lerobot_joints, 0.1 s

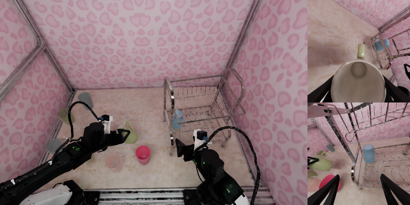R joints 33 8 20 -27 12 19, 203 -217 205, 91 34 -25, 27 -92 -27, 90. L joints -36 59 35 -8 5 -42, 263 92 165, 62 -57 -54, -17 -78 61, 82. Camera -132 -77 875, 64 1 -76, -1 -100 -2
{"right_j1.pos": 32.8, "right_j2.pos": 7.8, "right_j3.pos": 20.3, "right_j4.pos": -26.7, "right_j5.pos": 11.8, "right_j6.pos": 18.9, "right_grip.pos": 96, "left_j1.pos": -36.1, "left_j2.pos": 58.6, "left_j3.pos": 34.5, "left_j4.pos": -8.0, "left_j5.pos": 5.0, "left_j6.pos": -42.4, "left_grip.pos": 87}

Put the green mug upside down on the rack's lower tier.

{"right_j1.pos": 46.4, "right_j2.pos": 11.8, "right_j3.pos": 18.3, "right_j4.pos": -21.0, "right_j5.pos": 25.2, "right_j6.pos": 37.9, "right_grip.pos": 97, "left_j1.pos": -35.8, "left_j2.pos": 55.1, "left_j3.pos": 31.5, "left_j4.pos": 3.9, "left_j5.pos": 6.3, "left_j6.pos": -50.6, "left_grip.pos": 44}
